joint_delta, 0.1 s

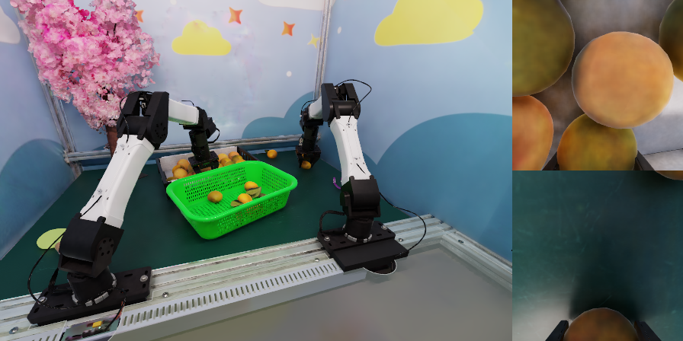R joints -11 136 110 -53 0 0, 489 -409 19, 18 -4 -98, -21 -98 0, 46. L joints -30 140 123 -63 2 -40, 440 43 40, 12 -12 -99, 16 -98 14, 48. Camera -402 90 432, 88 -26 -40, -28 -96 0

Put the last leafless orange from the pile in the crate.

R501468540423500501494 L502497493497483490515
